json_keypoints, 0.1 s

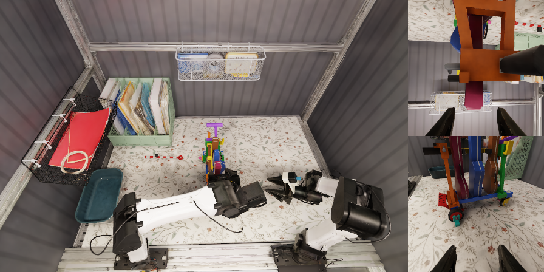R 245 -224 108, 34 93 -15, 94 -35 0, 46. L 233 4 255, 88 10 -47, -11 99 0, 47. Camera -107 67 894, 63 -1 -78, -2 -100 0
{"right": {"points": [204.1, -335.4, 125.9, 214.1, -212.6, 108.3, 276.2, -235.5, 108.0]}, "left": {"points": [128.2, -7.9, 311.4, 229.8, 37.0, 255.0, 237.1, -29.5, 255.0]}}

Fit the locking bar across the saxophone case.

{"right": {"points": [204.2, -335.6, 125.6, 214.2, -212.7, 108.1, 276.2, -235.6, 107.6]}, "left": {"points": [114.9, 8.4, 343.8, 216.1, 56.3, 289.0, 224.8, -10.6, 288.1]}}
